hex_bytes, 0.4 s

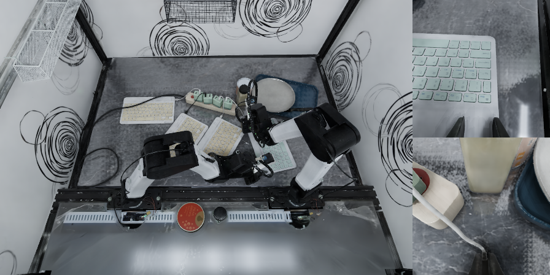R 178 840 521, -15 68 72, 98 0 21, 9. L 220 835 283, 82 53 21, 25 0 -97, 27. Camera 854, -1 89 45, 100 1 0

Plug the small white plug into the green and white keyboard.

7CD8247EC8017ED7FEFFF7FF7FB7F780481E802B5A
